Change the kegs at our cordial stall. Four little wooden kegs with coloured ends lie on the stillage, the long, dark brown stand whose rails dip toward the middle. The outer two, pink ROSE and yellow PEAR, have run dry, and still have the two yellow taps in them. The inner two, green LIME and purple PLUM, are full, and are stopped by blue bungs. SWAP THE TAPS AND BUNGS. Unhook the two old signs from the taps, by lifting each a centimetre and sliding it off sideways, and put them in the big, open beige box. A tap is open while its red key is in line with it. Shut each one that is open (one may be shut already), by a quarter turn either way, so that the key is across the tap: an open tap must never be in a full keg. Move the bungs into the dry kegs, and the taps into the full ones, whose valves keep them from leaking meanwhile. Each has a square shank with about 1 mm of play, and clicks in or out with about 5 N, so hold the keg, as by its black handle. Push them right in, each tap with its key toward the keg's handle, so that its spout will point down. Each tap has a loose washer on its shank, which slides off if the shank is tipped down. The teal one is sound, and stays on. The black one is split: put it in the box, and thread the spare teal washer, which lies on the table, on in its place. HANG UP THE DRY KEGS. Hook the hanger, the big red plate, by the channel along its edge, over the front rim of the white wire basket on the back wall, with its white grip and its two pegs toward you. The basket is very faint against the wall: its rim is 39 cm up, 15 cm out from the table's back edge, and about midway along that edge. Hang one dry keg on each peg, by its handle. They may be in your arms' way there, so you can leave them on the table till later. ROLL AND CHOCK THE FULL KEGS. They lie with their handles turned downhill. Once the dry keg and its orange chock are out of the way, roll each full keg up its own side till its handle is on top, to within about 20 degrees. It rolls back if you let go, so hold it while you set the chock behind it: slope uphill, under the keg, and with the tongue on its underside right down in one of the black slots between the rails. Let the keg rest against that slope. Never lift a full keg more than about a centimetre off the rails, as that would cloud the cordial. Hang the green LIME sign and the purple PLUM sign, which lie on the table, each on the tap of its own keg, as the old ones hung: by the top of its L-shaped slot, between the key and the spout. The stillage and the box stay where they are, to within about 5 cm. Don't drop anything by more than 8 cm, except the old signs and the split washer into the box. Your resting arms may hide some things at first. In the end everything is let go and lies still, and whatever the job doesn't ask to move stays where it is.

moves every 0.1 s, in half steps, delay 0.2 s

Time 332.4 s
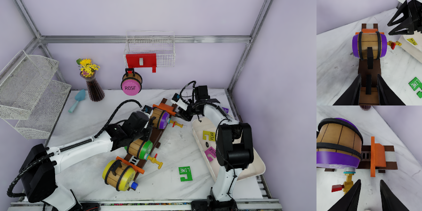C550 R529690393442571540546489588038 L491679364533569564589500454034

R509530508495498504500
R508522506
R506516504
R505512503497498505500
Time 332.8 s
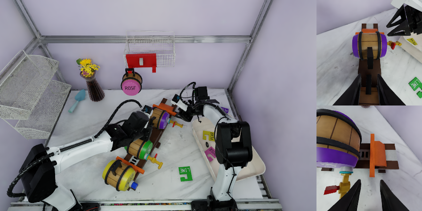C550 R530692394442572539546489588038 L491679364533569564589500454034

R504512501496498506500
R504512501496498506500
R504512499496500506500
R502510499495500504500
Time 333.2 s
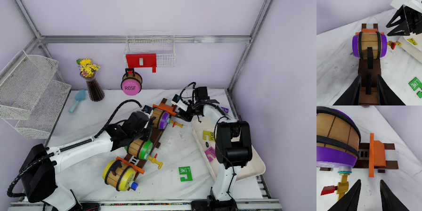C550 R530693394442572539546488588038 L491679364533569564589500454034

hold
hold
hold
hold
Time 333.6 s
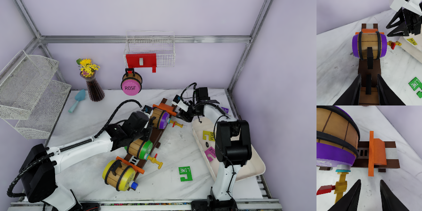C550 R531694394442572538546490588038 L491679364533569564589500454034

hold
hold
R492508507 L505512509
R485516511502500499500 L510520518
R478522516 L514526523500498500500
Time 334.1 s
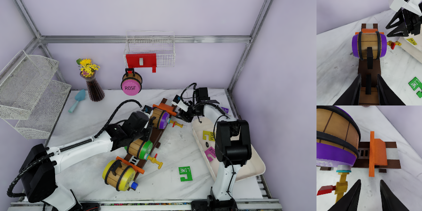C550 R530695394441571538546491589038 L491679364533569564589500454034

R484514516 L511518520
R482510514 L509508520
R482508514 L509498520
R482512514 L509500522503496497500
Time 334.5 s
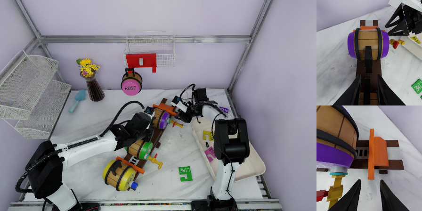C550 R529698396441571537546492589038 L492684365532571563589500454034

R482512514 L511502522
R484510516 L512498523503496497500
R484508516506504498500 L513494525505496496500
R487506517506504498500 L510490524505496496500
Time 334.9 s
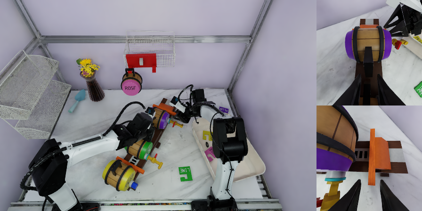C550 R527700396440571537545493589038 L493687367532571563589500455034

R490502514505504496500 L508488518505496496500
R494504508503504497500 L505484515505496496500
R496504508 L502482514505496496500
R496504508 L502482514505496496500
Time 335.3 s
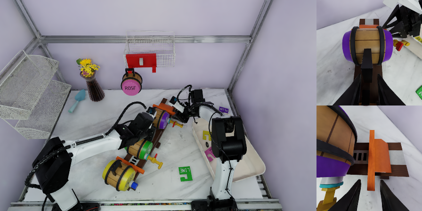C550 R526700398440570538546492589038 L494688368532571563589500455034

R496504506 L502484512
R497504503 L502486512
R499504503 L501490508
R500504500 L497496505
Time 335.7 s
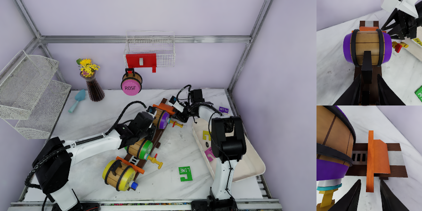C550 R526700398441570539546490588038 L495687369532570564589499455034

R502504499
R501504497
R499504498
R499504496
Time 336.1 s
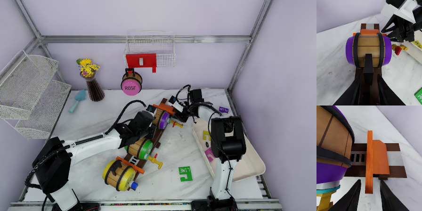C550 R526700399442571540547490588038 L495686370532569565590499457034

R499502496
hold
hold
hold
R499500498500498500462 L500502500498502501482
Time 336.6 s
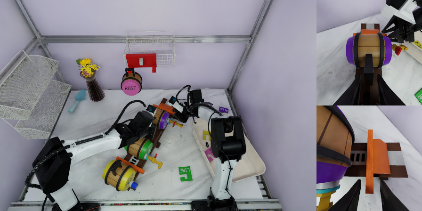C550 R526701399442571540547490588038 L495686370532569565590499457034

R499500498500498500462 L500502500498502501482
R500500500500498500484 L500502500498502501491
R500498500500500500487
R500500500500500500487 L503500497
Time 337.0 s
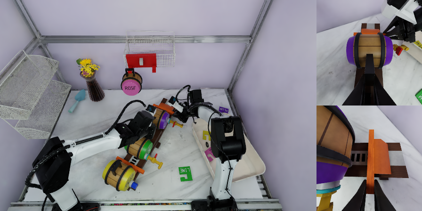C550 R525701398441571539547490588014 L494686370531569565590500457017

R502500499500500500487 L503500497
L503500497
hold
hold
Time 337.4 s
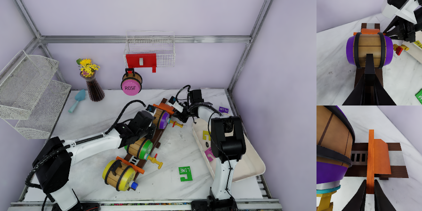C550 R525701398441571539547490588014 L494686370532569565590499457017

hold
hold
hold
hold
L500500500501500502495
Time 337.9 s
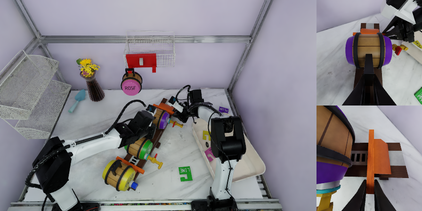C550 R525701398441571539547490588014 L495686370532569565590499456017

L500500500501500502495
L500500500500500500495
L500500500502500499495
L500500500502500499495
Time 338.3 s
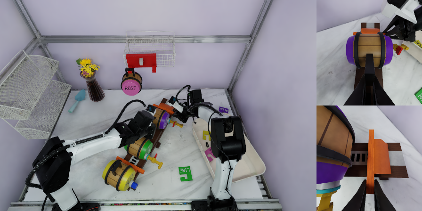C550 R525701398441571539547490588014 L494686370532569565590499457014

L500500500502500499509
hold
hold
hold
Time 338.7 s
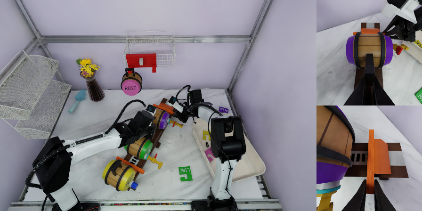C550 R525701398441571539547490588014 L494686370532569565590499457014

hold
R499486498
R497474497
R499460496
R501448496
R511422496
R524398496
R519402494
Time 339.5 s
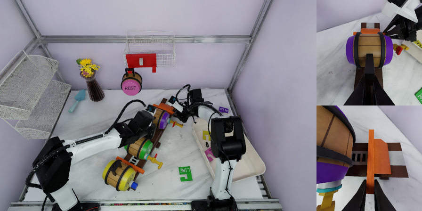C550 R525700398442572538547491588014 L494686370532569565590499457014

R529392493507498502490
R532390489509498501490
R536382488509496503490
R537378473510496505490
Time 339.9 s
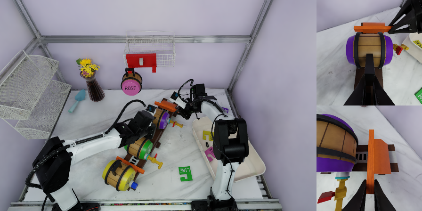C550 R530690396443574536547494588014 L494686370532569565590499457014

R535380459510496505490
R531388446510494505490
R522404432509494503490
R517418423510494505490
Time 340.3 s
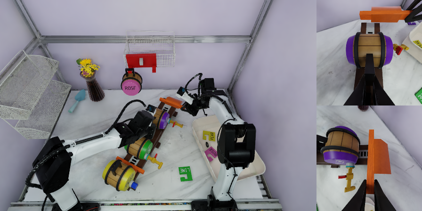C550 R536680393443574537548493587014 L494686370532569565590499457014

R514434413508494506490
R507460407506496504490
R502476409506496504490
R498486410506496504490
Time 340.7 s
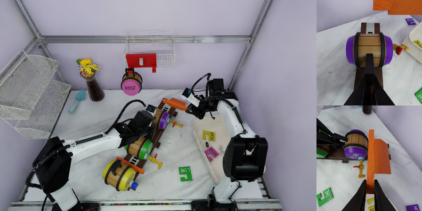C550 R540671381443573538548492588014 L494686370532569565590499457014

R495490415508496504490
R495496422510496505490
R492500423510498505490
R489506428512498504490 L502494508
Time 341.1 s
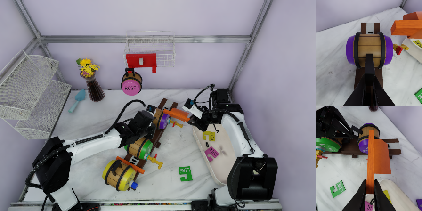C550 R540673365443574535547494588014 L494686370532569565590499457014

R487508435514498504490 L506488513
R486512437514498504490 L510482518504502499500
R491500465512498504490 L512482517
R488506468512500504490 L514476523
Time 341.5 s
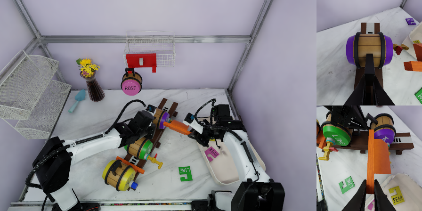C550 R539679348443574535547494588014 L494686370532570564590499457014

R484514465512500504490 L515474527505502496500
R481530447510498505490 L518470530507502496500
R486540469509500503490 L519468534507502496500
R491548499509500503490 L523464539507502496500
